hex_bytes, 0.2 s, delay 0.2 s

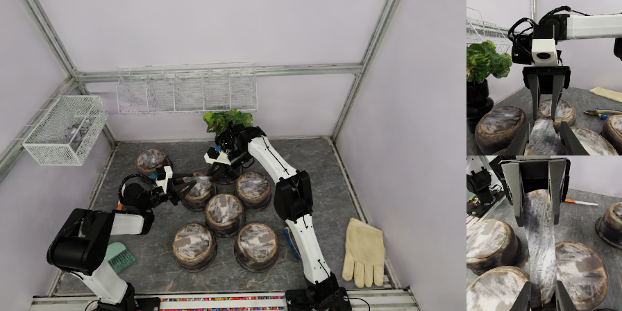R -95 708 511, -81 48 -33, -36 3 93, 26. L -163 678 479, 89 -13 43, 44 0 -90, 32. Camera 893, -2 76 65, 100 2 0

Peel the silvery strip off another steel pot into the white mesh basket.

7F67FD8098057FC80E75780B7F980380680480EFFF
